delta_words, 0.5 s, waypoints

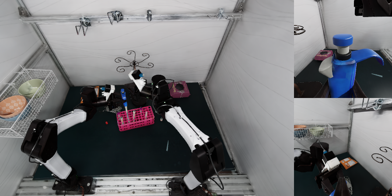R -106 492 490, -90 6 43, 43 -4 90, 0. L -139 615 514, 98 4 20, 20 4 -98, 32. Camera 876, -1 77 64, 100 1 0

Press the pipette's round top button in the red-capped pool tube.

R left 29 down 37 away 19 tipnear 2 cw 1 tipleft 1 L down 1 away 1 tipaway 0 close 32
